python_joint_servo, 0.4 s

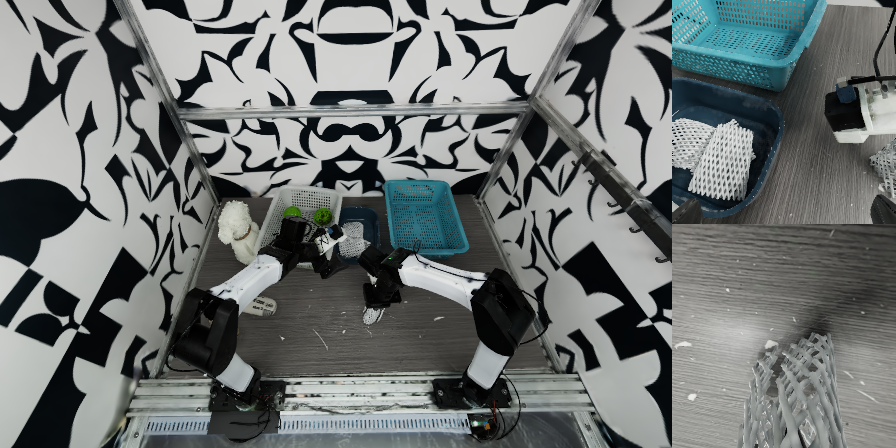R joints 43 102 72 -56 -7 37, 230 -59 63, -3 14 -99, 12 -98 -14, 0. L joints -21 91 60 -8 40 33, 351 50 176, 31 -81 -50, -95 -32 -7, 90. Camera -127 63 907, 63 0 -78, -1 -100 0
right.servo_j([0.758, 1.781, 1.256, -0.978, -0.120, 0.642])
right.gripper.move(0.000)
left.servo_j([-0.361, 1.586, 1.053, -0.147, 0.693, 0.575])
left.gripper.move(0.090)

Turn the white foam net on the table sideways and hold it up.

right.servo_j([0.814, 1.855, 1.361, -1.083, 0.000, 0.707])
left.servo_j([-0.284, 1.739, 1.296, -0.376, 0.650, 0.710])
left.gripper.move(0.091)
